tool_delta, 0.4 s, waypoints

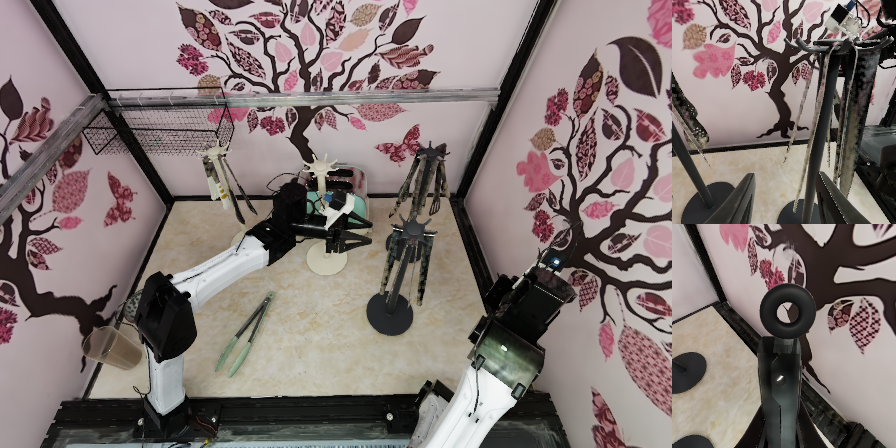R 366 554 288, 58 48 65, 75 0 -67, 18. L 61 558 433, 99 8 -12, -12 2 -99, 45. Camera 883, -1 77 64, 100 2 0

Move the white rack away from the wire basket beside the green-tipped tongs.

R500500500500500500482 L515467446545501498501
